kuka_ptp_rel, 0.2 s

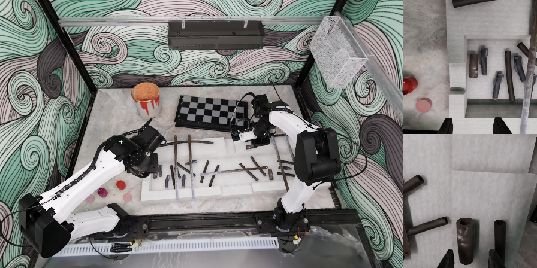R joints 11 99 71 -57 -5 -86, 316 -229 87, 6 9 -99, 99 12 7, 30. L joints -38 65 55 -69 -11 -40, 183 198 156, 28 1 -96, 5 -100 0, 36. Camera -180 21 918, 55 -3 -83, -4 -100 1

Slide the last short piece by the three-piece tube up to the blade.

R: PTP_REL {A1 0.13, A2 1.54, A3 0.31, A4 -0.27, A5 0.12, A6 0.06}
R: GRIP(29.5)
L: GRIP(35.7)
